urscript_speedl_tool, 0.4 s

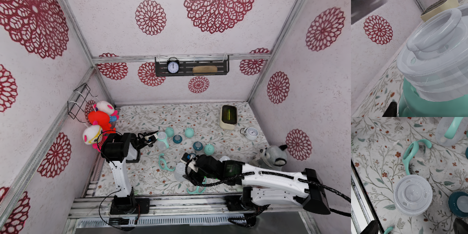R 53 733 271, -61 72 34, 48 -1 88, 80. L -133 808 538, 78 7 63, 47 60 -65, 27. Camera 895, -1 76 64, 100 2 0

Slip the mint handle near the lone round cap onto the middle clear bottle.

speedl(in_tool([0.000, 0.000, 0.000, 0.00, 0.00, 0.00]), a=5) # right
rq_move(35) # right
speedl(in_tool([0.000, 0.007, -0.036, 0.00, 0.01, -0.01]), a=5) # left
rq_move(178) # left
